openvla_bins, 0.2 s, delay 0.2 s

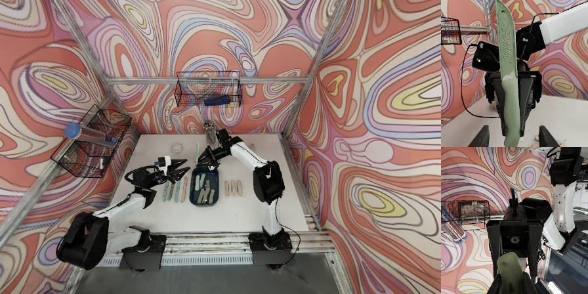R -111 79 759, -90 41 -12, 41 73 -54, 18. L -160 82 720, 90 -41 13, 41 74 -53, 42. Camera 896, -1 -64 -77

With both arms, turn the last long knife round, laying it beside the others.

128 128 128 128 128 128 0 140 124 133 128 128 128 114
